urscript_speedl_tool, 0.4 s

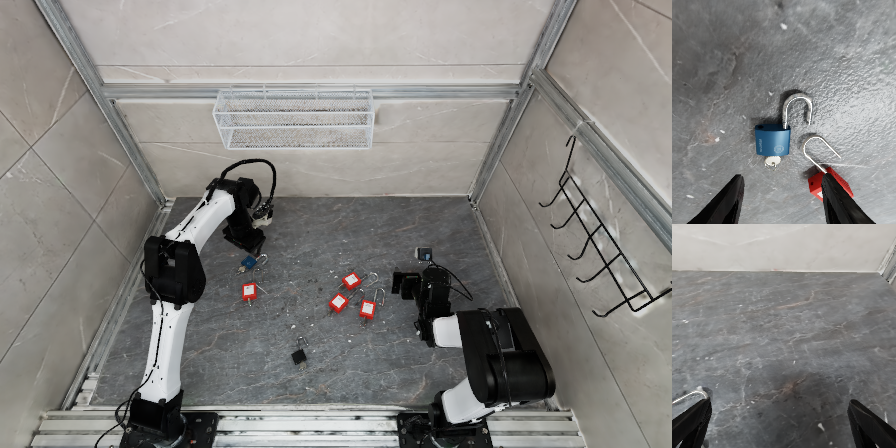R 223 794 499, -2 43 90, 100 1 2, 95. L -264 803 581, 0 100 -1, 84 -1 -54, 58. Camera 880, 0 76 65, 100 0 0

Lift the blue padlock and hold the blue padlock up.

speedl(in_tool([0.000, 0.000, 0.000, 0.00, 0.00, 0.00]), a=5) # right
rq_move(1) # right
speedl(in_tool([-0.009, -0.021, 0.065, 0.00, 0.01, 0.03]), a=5) # left
rq_move(101) # left
